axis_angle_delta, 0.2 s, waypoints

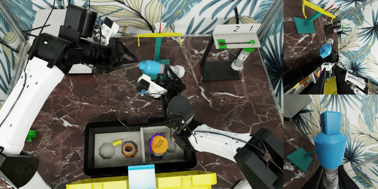R 403 -82 221, 99 12 4, 3 -51 86, 32. L 370 24 321, 22 -77 -60, -8 -63 77, 24. Camera -3 -2 843, 45 0 -89, -1 -100 0

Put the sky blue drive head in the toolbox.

right position: -1.1 -1.2 2.1; rotation: 0.70 -0.55 -0.45 10.1; gripper: 1.5
left position: 0.9 -1.0 0.3; rotation: -0.93 -0.24 0.28 2.0; gripper: 2.3
